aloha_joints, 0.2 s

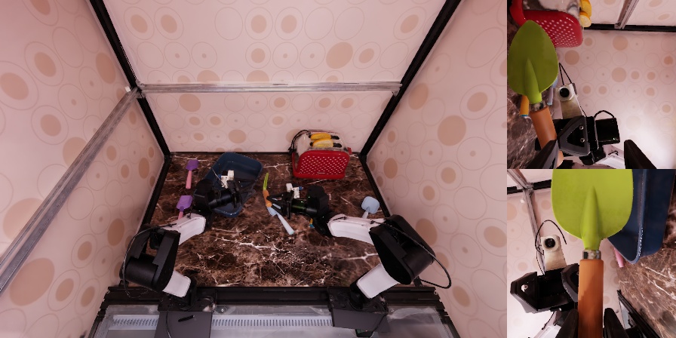R joints 36 92 39 40 -38 91, 313 0 189, 35 92 -18, -22 -11 -97, 21. L joints -16 86 37 47 50 -89, 340 74 243, 41 -91 -3, 3 -1 100, 54. Camera -120 67 905, 64 0 -77, 0 -100 0
[-0.274, 1.499, 0.641, 0.825, 0.877, -1.560, 0.61, 0.627, 1.606, 0.672, 0.695, -0.666, 1.582, 0.24]

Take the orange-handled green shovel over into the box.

[-0.277, 1.522, 0.638, 0.851, 0.879, -1.558, 0.61, 0.627, 1.582, 0.678, 0.850, -0.666, 1.583, 0.00]
